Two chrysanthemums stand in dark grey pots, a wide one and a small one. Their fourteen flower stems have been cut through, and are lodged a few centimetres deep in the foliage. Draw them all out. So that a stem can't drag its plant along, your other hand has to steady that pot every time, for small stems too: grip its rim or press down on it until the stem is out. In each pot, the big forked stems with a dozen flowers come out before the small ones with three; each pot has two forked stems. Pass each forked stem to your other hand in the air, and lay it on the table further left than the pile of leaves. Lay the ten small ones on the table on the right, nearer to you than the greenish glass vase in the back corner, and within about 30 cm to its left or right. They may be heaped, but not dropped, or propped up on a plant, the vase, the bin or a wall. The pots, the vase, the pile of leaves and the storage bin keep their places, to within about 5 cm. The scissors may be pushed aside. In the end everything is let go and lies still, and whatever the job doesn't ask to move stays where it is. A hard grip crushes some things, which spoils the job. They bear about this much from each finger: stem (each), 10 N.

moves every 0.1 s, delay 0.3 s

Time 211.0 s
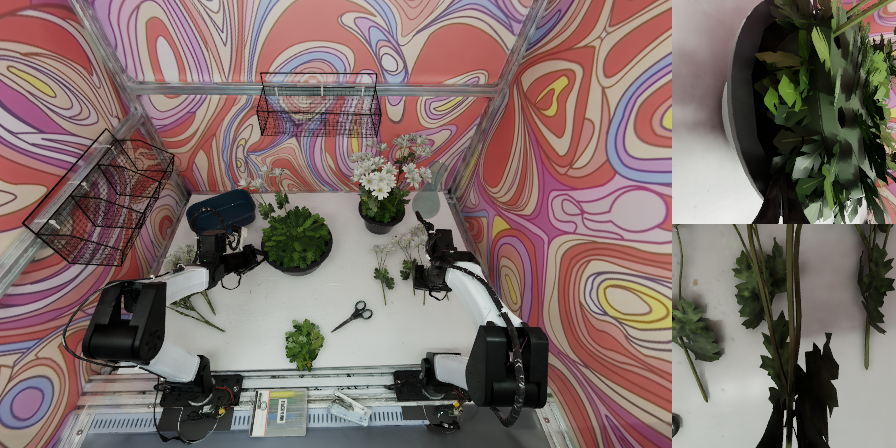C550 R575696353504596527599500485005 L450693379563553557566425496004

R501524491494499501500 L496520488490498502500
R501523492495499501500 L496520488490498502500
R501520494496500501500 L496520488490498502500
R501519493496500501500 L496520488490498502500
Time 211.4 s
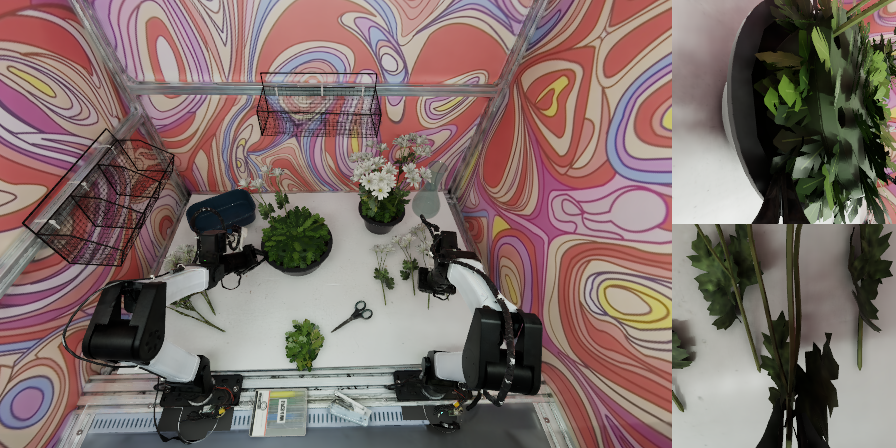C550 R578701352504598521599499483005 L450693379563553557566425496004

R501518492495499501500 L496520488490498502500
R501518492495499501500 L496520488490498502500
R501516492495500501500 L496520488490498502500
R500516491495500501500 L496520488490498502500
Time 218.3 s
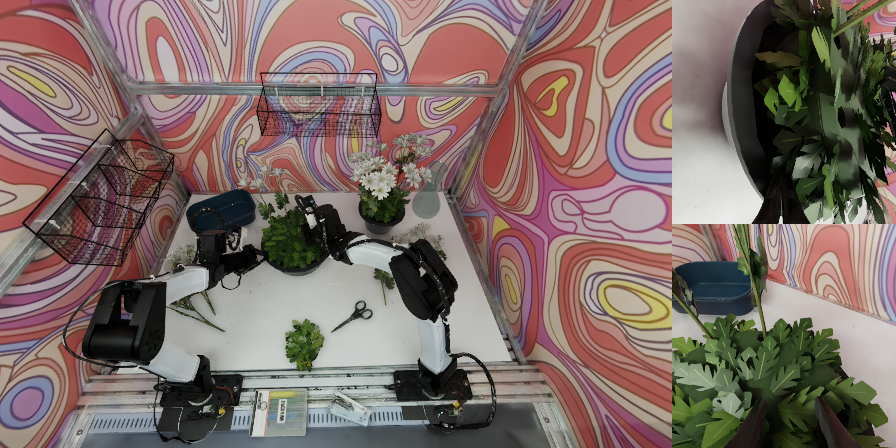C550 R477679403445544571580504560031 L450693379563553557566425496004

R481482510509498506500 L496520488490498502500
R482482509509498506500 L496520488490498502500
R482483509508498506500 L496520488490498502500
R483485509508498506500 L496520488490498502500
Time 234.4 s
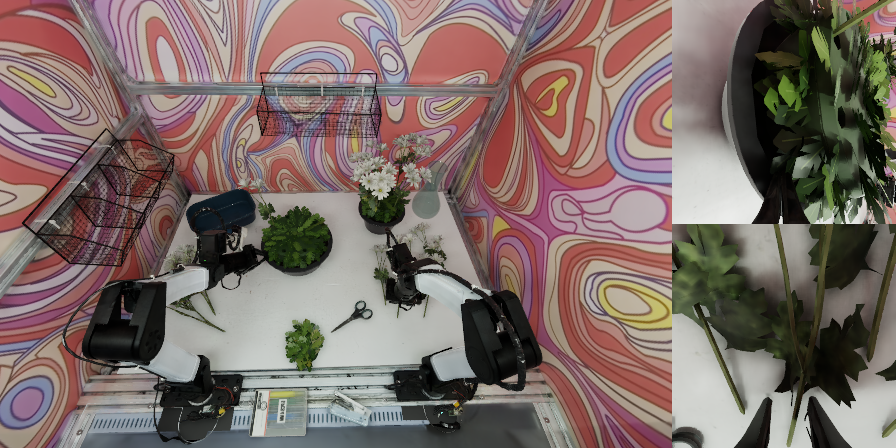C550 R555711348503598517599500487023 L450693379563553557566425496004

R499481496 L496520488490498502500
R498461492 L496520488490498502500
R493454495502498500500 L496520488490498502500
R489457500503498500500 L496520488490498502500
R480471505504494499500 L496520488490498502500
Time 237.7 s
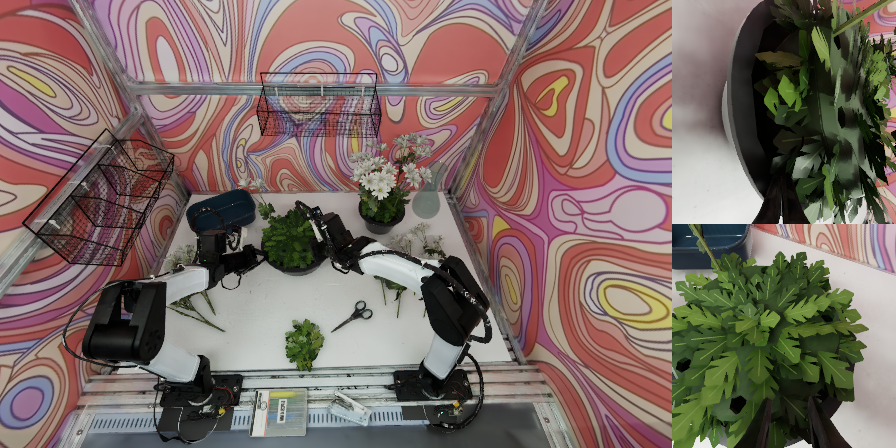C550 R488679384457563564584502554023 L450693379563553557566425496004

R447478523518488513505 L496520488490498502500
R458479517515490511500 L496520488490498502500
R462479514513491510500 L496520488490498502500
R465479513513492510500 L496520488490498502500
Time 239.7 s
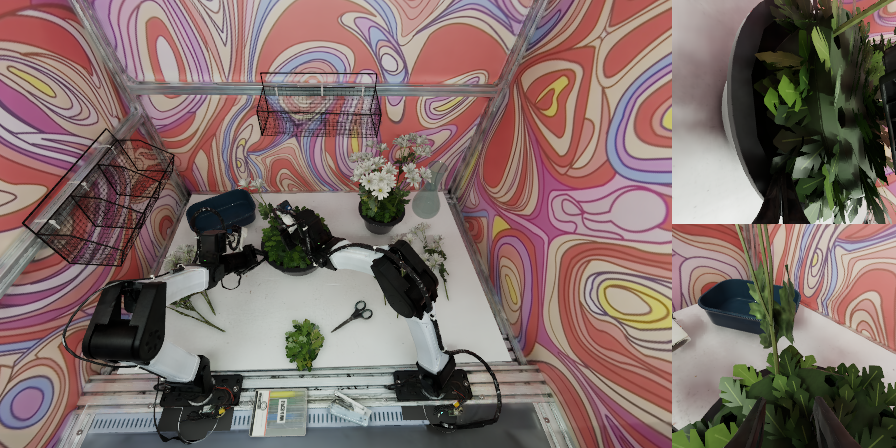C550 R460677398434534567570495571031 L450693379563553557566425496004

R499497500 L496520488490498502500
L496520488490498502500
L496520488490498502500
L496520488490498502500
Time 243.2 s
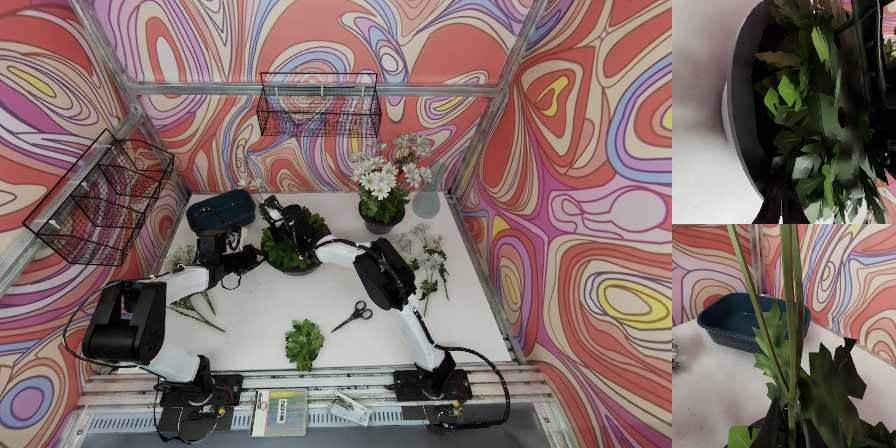C550 R449678406432530567569496572008 L450693379563553557566425496004

L496520488490498502500
L496520488490498502500
L496520488490498502500
L496520488490498502500
L496520488490498502500
L496520488490498502500
L496520488490498502500
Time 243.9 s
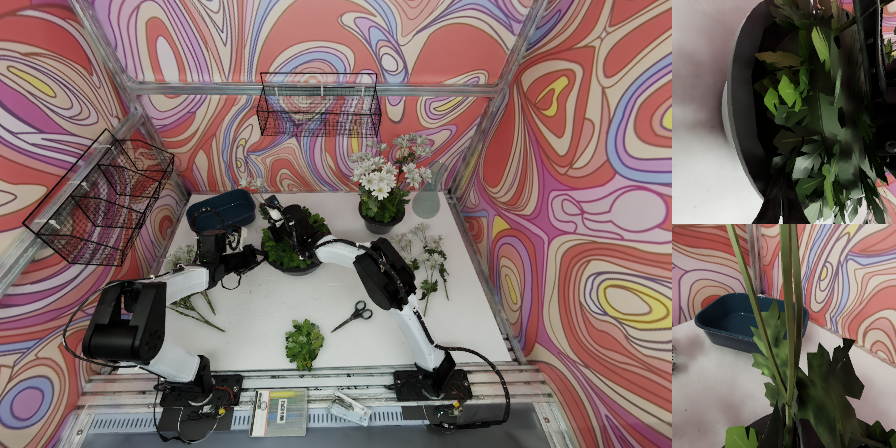C550 R449678406432529567569496572005 L450693379563553557566425496004

L496520488490498502500
L496520488490498502500
R500495500 L496520488490498502500
R499489500 L496520488490498502500
R498472500 L496520488490498502500
R497456501 L496520488490498502500
R497451501 L496520488490498502500
R497447501 L496520488490498502500
R498453500503500503500 L496520488490498502500
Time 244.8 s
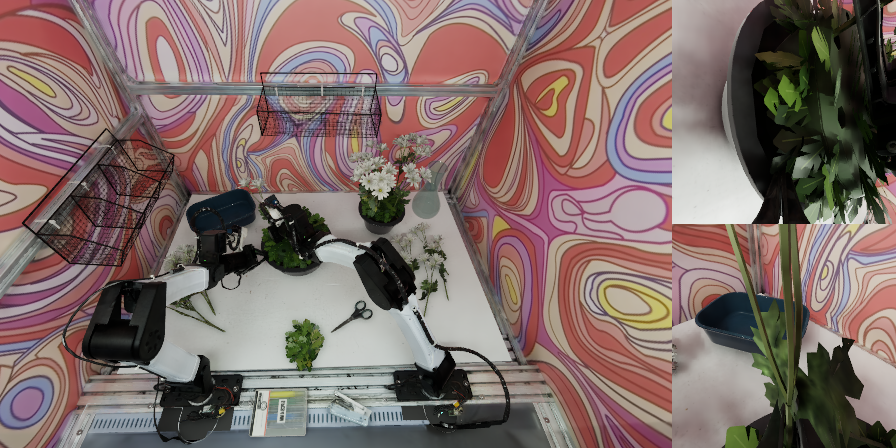C550 R449678406432531567569496572005 L450693379563553557566425496004

R499458500504500504500 L496520488490498502500
R500461499504500504500 L496520488490498502500
R500461500505501505500 L496520488490498502500
R500460500505501505500 L496520488490498502500
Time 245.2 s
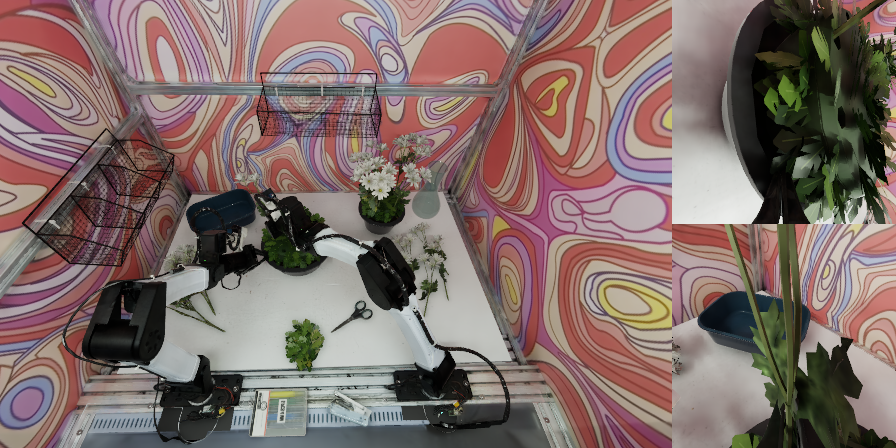C550 R448674407433536565568496573005 L450693379563553557566425496004

R500458501506501505500 L496520488490498502500
R500460501506501505500 L496520488490498502500
R500467500505501505500 L496520488490498502500
R500482500503500503500 L496520488490498502500
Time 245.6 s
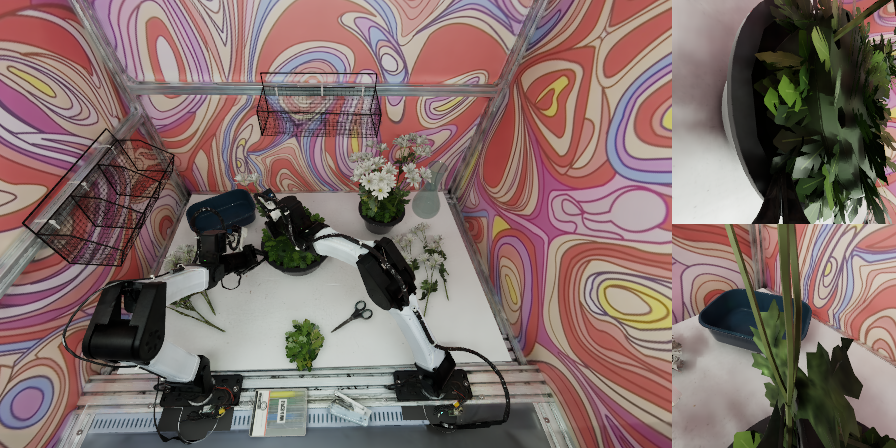C550 R448674406433536565568496573005 L450693379563553557566425496004

L496520488490498502500
R498508501 L496520488490498502500
R498509501 L496520488490498502500
R498509501 L496520488490498502500
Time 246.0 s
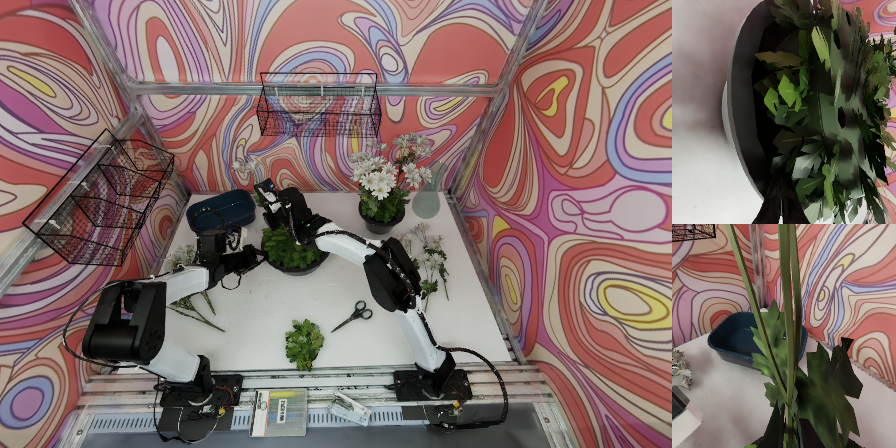C550 R448662406431530566568496573005 L450693379563553557566425496004

R499509501 L496520488490498502500
R499509501 L496520488490498502500
R499510501 L496520488490498502500
R500510501 L496520488490498502500
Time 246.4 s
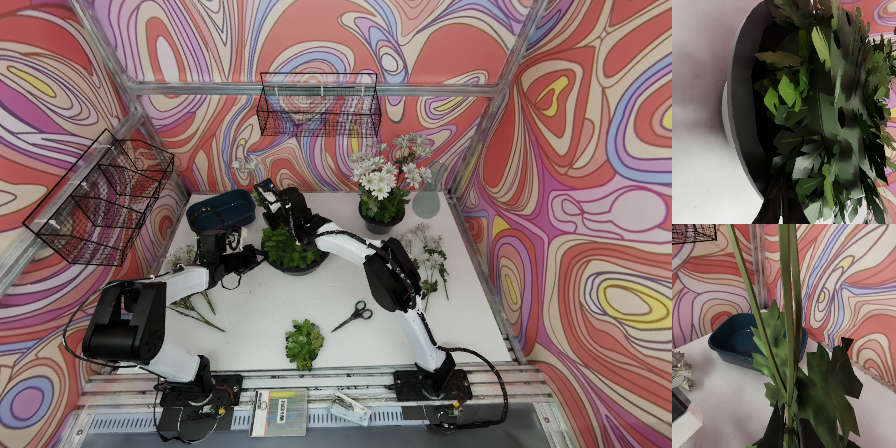C550 R448662406431529566568496573005 L450693379563553557566425496004

R500511501 L496520488490498502500
R500511501 L496520488490498502500
R500510501 L496520488490498502500
R500508500 L496520488490498502500
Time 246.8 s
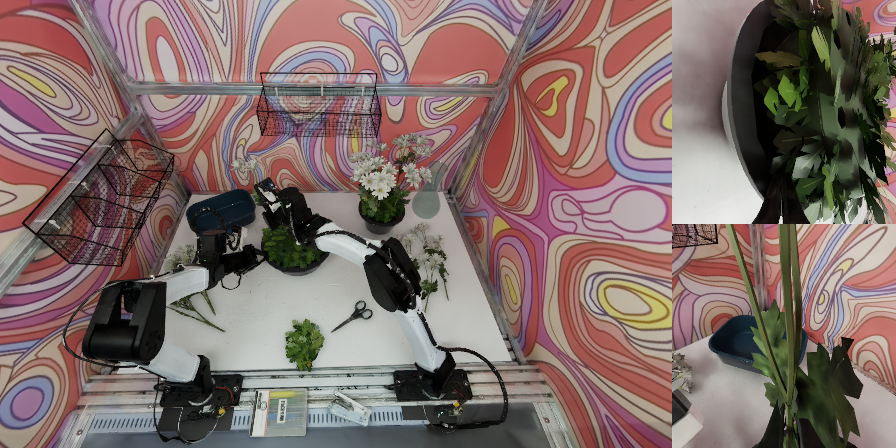C550 R447661406431528566568496573005 L450693379563553557566425496004

R501504500 L496520488490498502500
R501502500 L496520488490498502500
L496520488490498502500
L496520488490498502500
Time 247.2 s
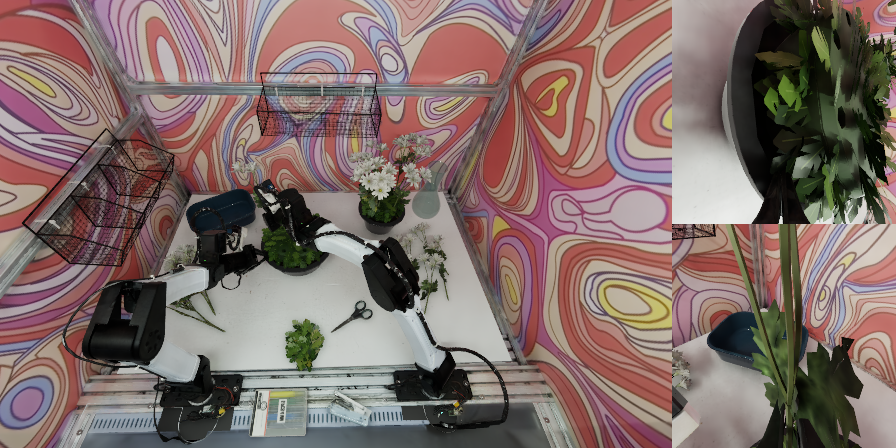C550 R447664406431529566568496573005 L450693379563553557566425496004

R513500491496503497500 L496520488490498502500
R526497483493505495500 L496520488490498502500
R533491478491507494500 L496520488490498502500
R538472475493508496500 L496520488490498502500
R540467473493509497500 L496520488490498502500
R539473474492509497500 L496520488490498502500
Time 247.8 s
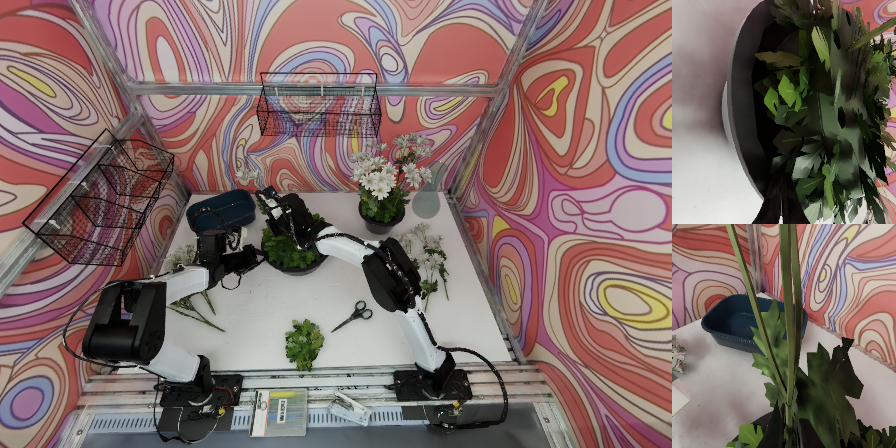C550 R451671404434537566570496572005 L450693379563553557566425496004

R540481473491509496500 L496520488490498502500
R541487472489509495500 L496520488490498502500
R541491472489509494500 L496520488490498502500
R541491472490509495500 L496520488490498502500
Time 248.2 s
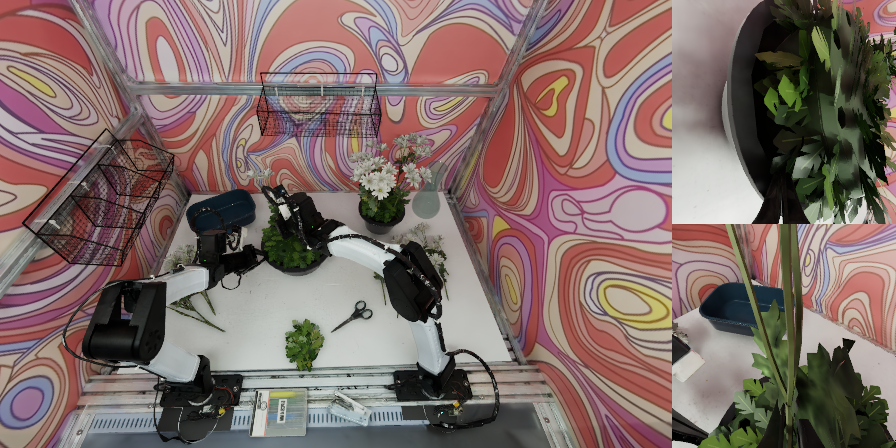C550 R462665397441545567575498566005 L450693379563553557566425496004

R543492471490510495500 L496520488490498502500
R542494472490509495500 L496520488490498502500
R542495471490510495500 L496520488490498502500
R543498471491510496500 L496520488490498502500
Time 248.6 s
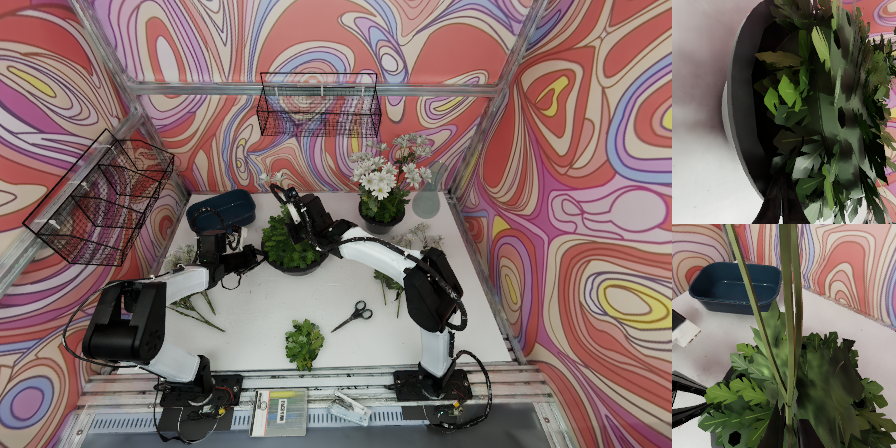C550 R473665390450555567580500560005 L450693379563553557566425496004

R542501472491510496500 L496520488490498502500
R542503472491510496500 L496520488490498502500
R542503472492510496500 L496520488490498502500
R541503473492509496500 L496520488490498502500
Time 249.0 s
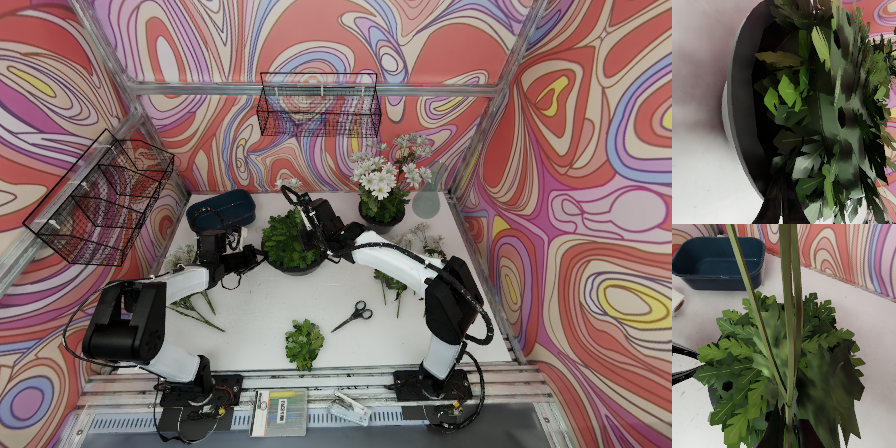C550 R484666382459564565585501553005 L450693379563553557566425496004

R542504473492510496500 L496520488490498502500
R542504473492510496500 L496520488490498502500
R541505474492510496500 L496520488490498502500
R543507473492511496500 L496520488490498502500
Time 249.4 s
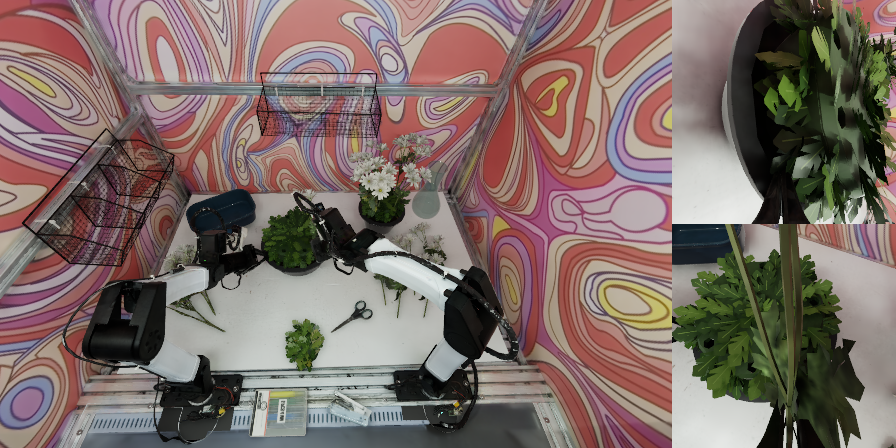C550 R495670374467571561589501547005 L450693379563553557566425496004

R544508473492511496500 L496520488490498502500
R542508474492511496500 L496520488490498502500
R543508474492511497500 L496520488490498502500
R543509473492512497500 L496520488490498502500
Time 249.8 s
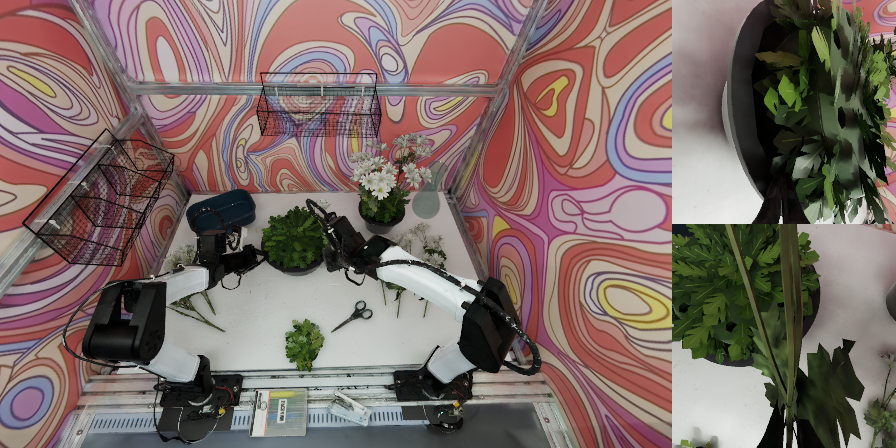C550 R505673366474577558592502540005 L450693379563553557566425496004

R542510473492511496500 L496520488490498502500
R542510473492512496500 L496520488490498502500
R543511473492512496500 L496520488490498502500
R542511473492512496500 L496520488490498502500
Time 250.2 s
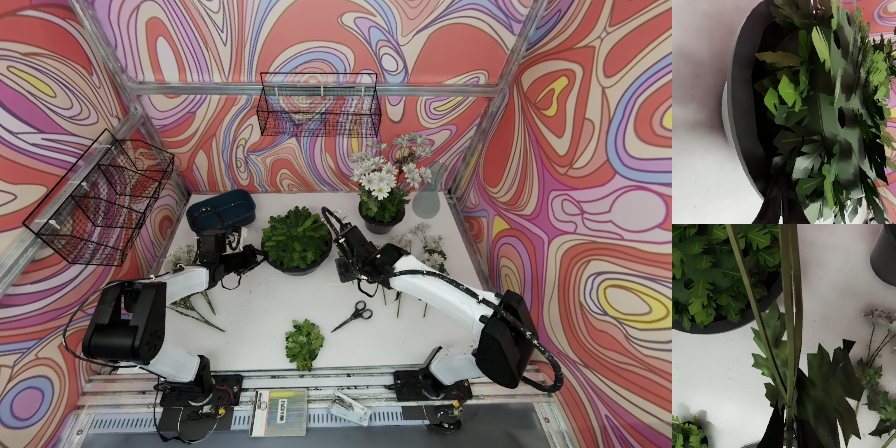C550 R515678359481583553595502531005 L450693379563553557566425496004

R543512471491512497500 L496520488490498502500
R543512471491513497500 L496520488490498502500
R541512471491512497500 L496520488490498502500
R539513469490512497500 L496520488490498502500
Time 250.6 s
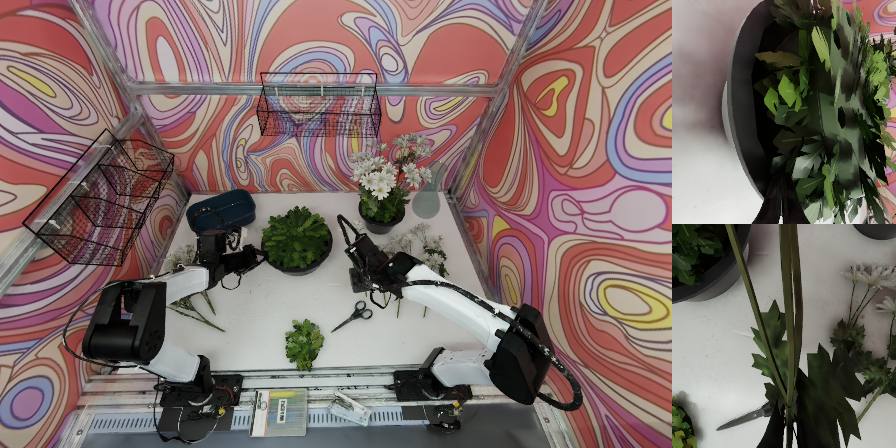C550 R526682351488587548598501522005 L450693379563553557566425496004

R539514468489512498500 L496520488490498502500
R538515468489512498500 L496520488490498502500
R538515467488512499500 L496520488490498502500
R537516466488512499500 L496520488490498502500
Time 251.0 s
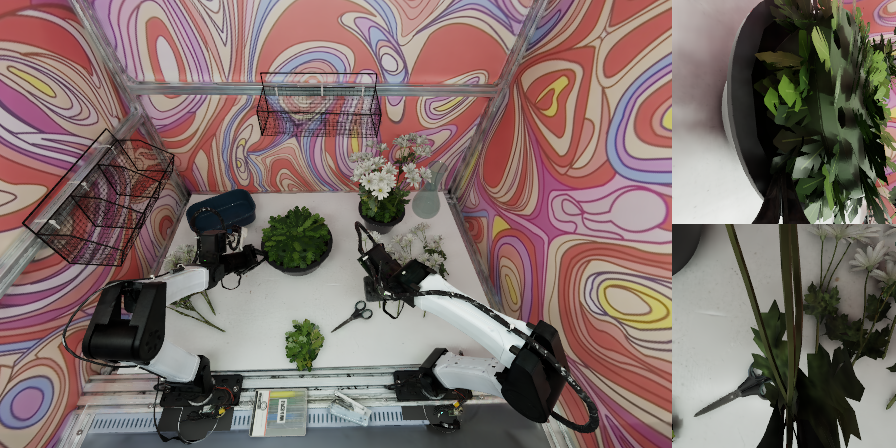C550 R536687345495590542599500510005 L450693379563553557566425496004

R535515466488512500500 L496520488490498502500
R534517465488511500500 L496520488490498502500
R534519465488511500500 L496520488490498502500
R531519467488510500500 L496520488490498502500
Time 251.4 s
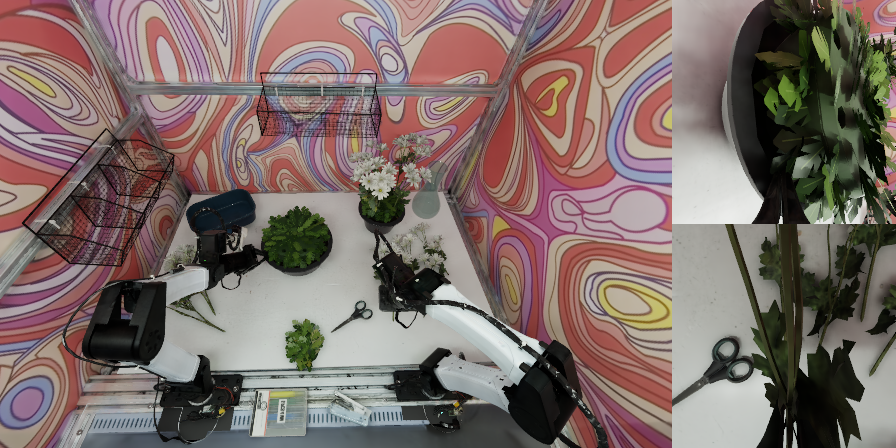C550 R549693336501594533600500496005 L450693379563553557566425496004

R522522473491506500500 L496520488490498502500
R512522481493502500500 L496520488490498502500
R506521486495500500500 L496520488490498502500
R503514493 L496520488490498502500
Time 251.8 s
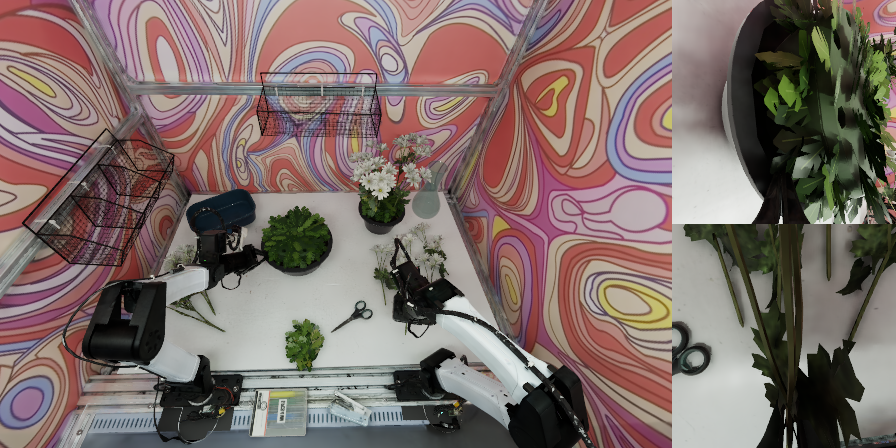C550 R557698330504597526599500484005 L450693379563553557566425496004

R501511497 L496520488490498502500
R501510497 L496520488490498502500
R501510497 L496520488490498502500
R501509496 L496520488490498502500
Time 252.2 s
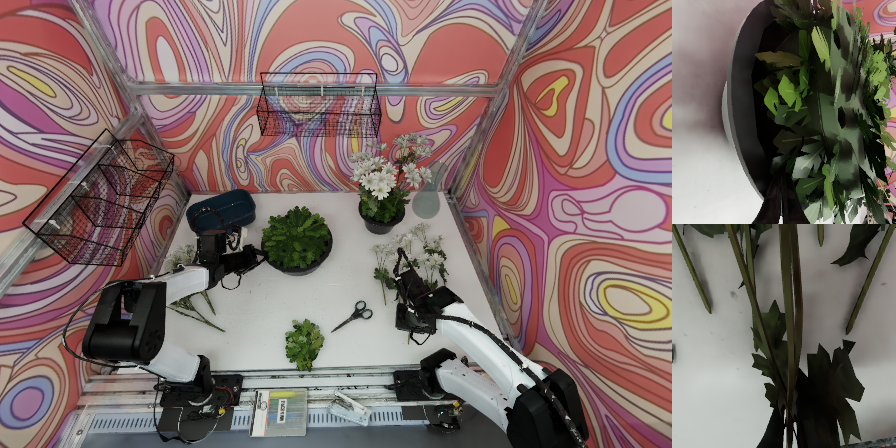C550 R559705327505598521598499482005 L450693379563553557566425496004

R501508497 L496520488490498502500
R502506496 L496520488490498502500
R502505496 L496520488490498502500
R502505495 L496520488490498502500
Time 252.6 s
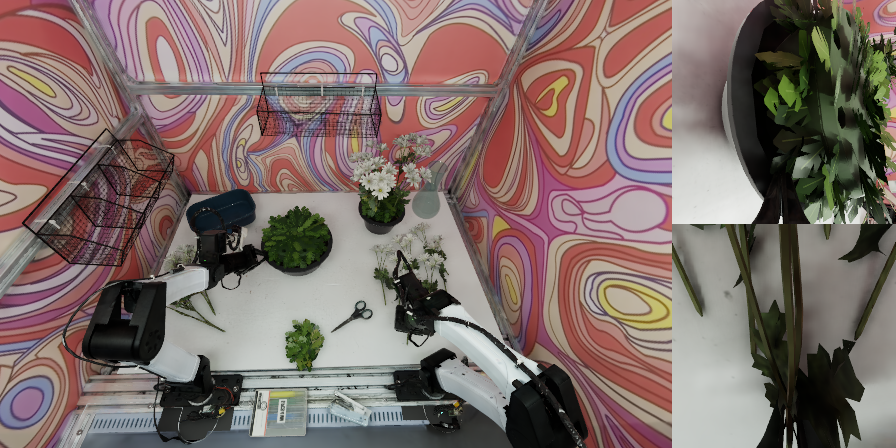C550 R559708327505598522598499482005 L450693379563553557566425496004

R502503495 L496520488490498502500
R502502494 L496520488490498502500
R503501493 L496520488490498502500
R503501493 L496520488490498502500
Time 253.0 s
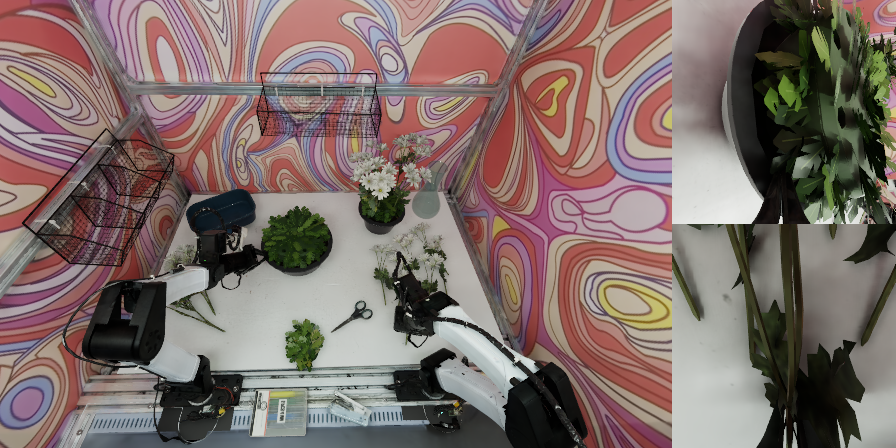C550 R559710327504597523598500482005 L450693379563553557566425496004

R503501492 L496520488490498502500
R503500493 L496520488490498502500
R503500493 L496520488490498502500
R503500494 L496520488490498502500
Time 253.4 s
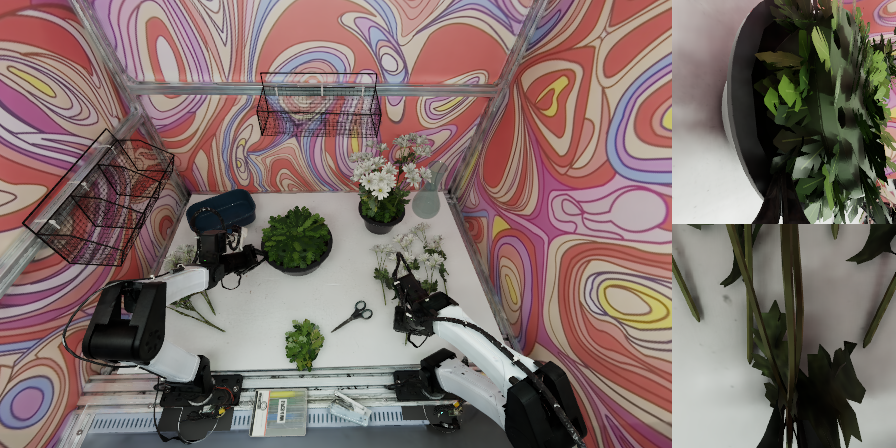C550 R559710327504597523598500482005 L450693379563553556566425496004

R502500495 L496520488490498502500
R501500497 L496520488490498502500
R501501498 L496520488490498502500
L496520488490498502500
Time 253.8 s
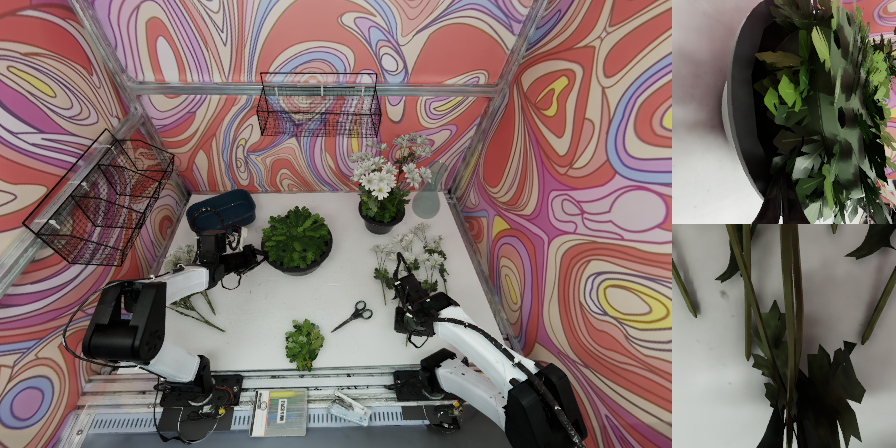C550 R559710327504598522598500483005 L450693379563553556566425496004

L496520488490498502500
L496520488490498502500
L496520488490498502500
R500500500500500500519 L498510494495499501500
R500500500500500500519 L499500499500500500500
R499481496500500500511 L493486492
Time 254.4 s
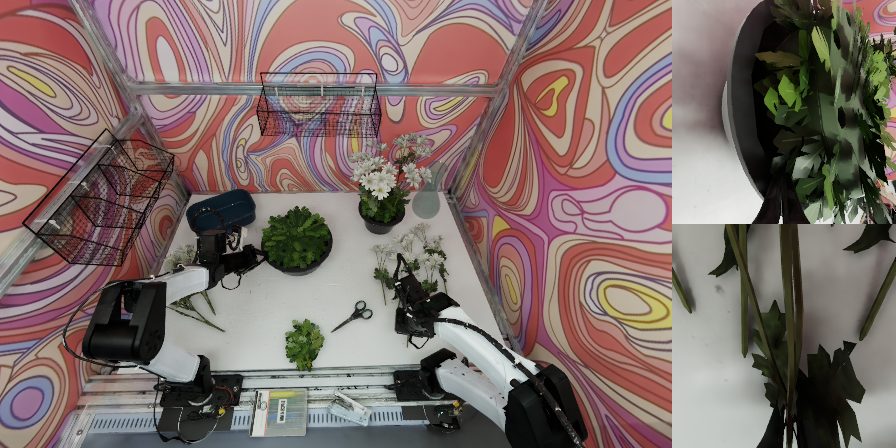C550 R560711326504598521599499483005 L450693379563553556566425496004

R498462493 L487473485
R497454497503500500500 L487462481
R496456502505501500500 L489451484503500499500
R498469513508501497500 L502448495506502498500
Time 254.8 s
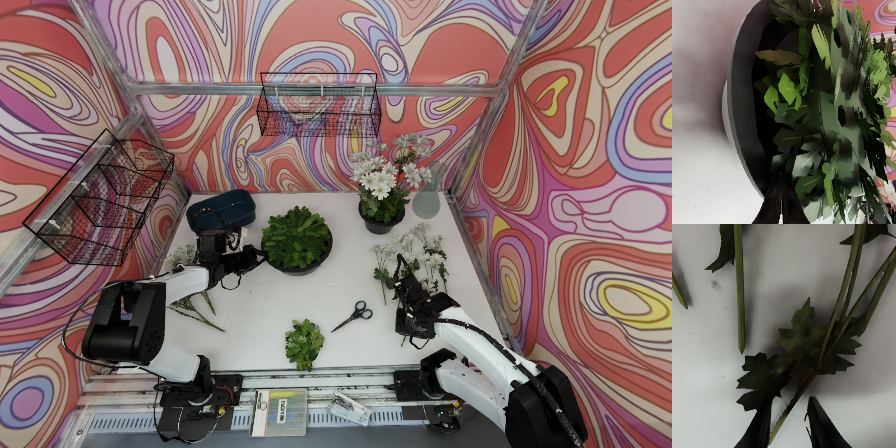C550 R560709325505598520599499483023 L450693378563555555567426498004

R498475525513501495500 L511450503507503498500
R498480527514501495500 L512460506507503498500
R496480536518501496500 L521463512507503499500
R493479544521501496500 L528463518507502499500
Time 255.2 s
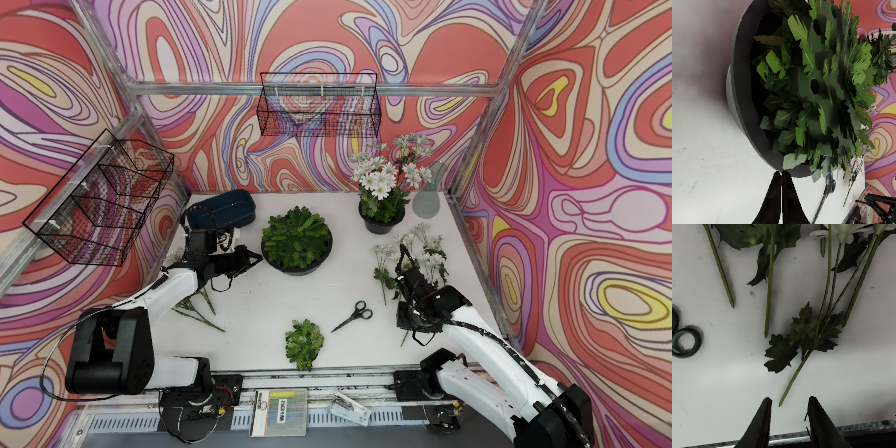C550 R558697326503597526599501485023 L447685372562558553568426502004

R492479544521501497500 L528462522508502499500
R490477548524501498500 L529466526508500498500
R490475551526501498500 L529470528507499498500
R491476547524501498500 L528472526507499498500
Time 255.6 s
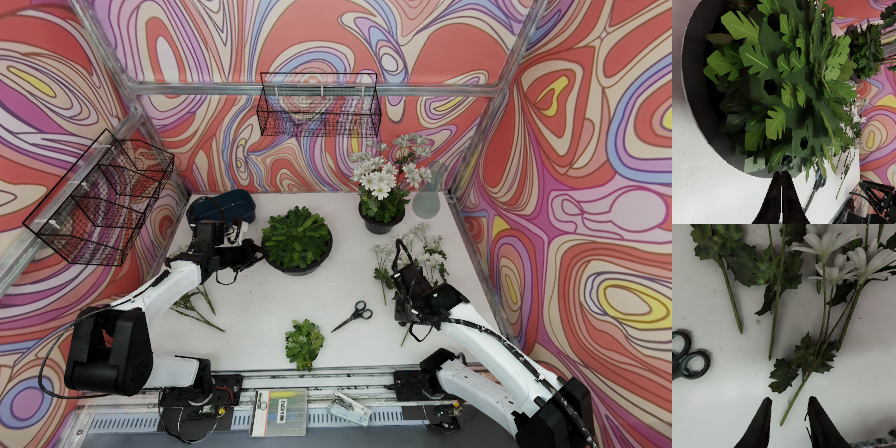C550 R557694334508592538599498486023 L457679374565558549568427496004

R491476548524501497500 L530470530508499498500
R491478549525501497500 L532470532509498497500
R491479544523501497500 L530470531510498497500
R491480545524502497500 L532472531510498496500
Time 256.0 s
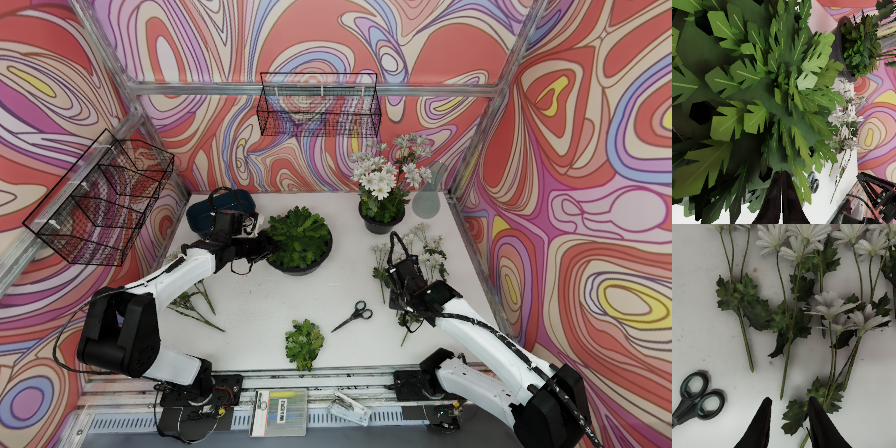C550 R555691345510584553599497485023 L466678379565560546569428496004

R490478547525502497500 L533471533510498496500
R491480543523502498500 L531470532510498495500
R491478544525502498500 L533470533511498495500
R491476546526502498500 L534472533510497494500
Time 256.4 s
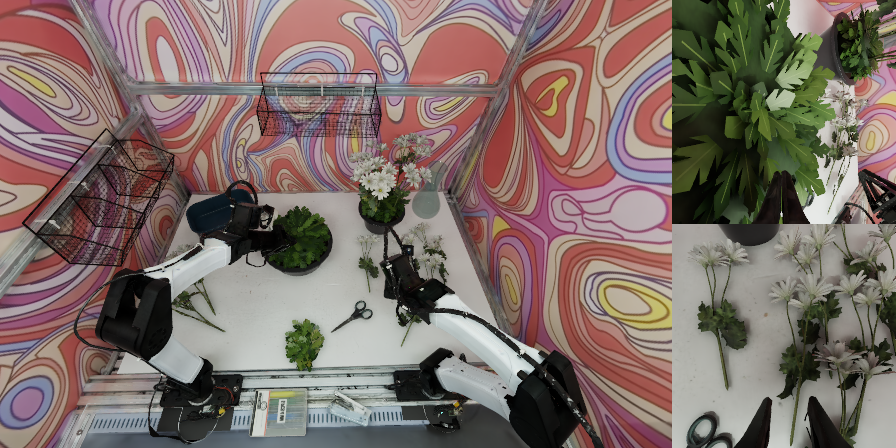C550 R553689354513575565599496485023 L475679383565562545570429496004

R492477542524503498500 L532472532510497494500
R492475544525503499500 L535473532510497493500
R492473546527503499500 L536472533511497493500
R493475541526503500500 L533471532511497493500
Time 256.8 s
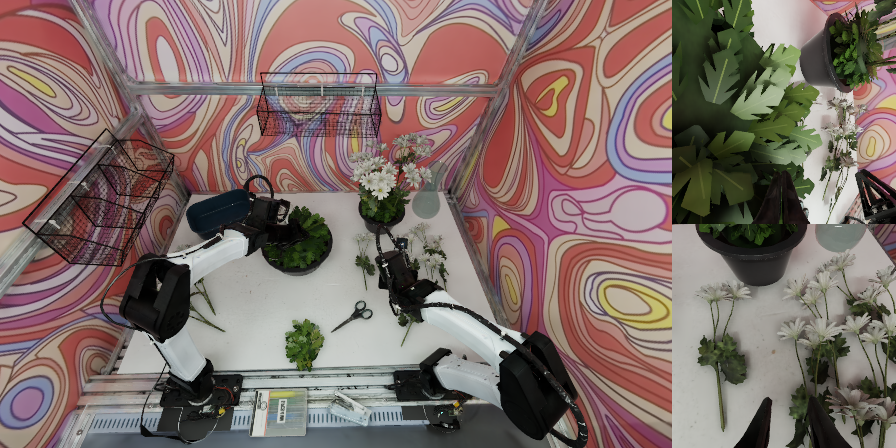C550 R551688365515563576599495485023 L485680390565562544571430494004

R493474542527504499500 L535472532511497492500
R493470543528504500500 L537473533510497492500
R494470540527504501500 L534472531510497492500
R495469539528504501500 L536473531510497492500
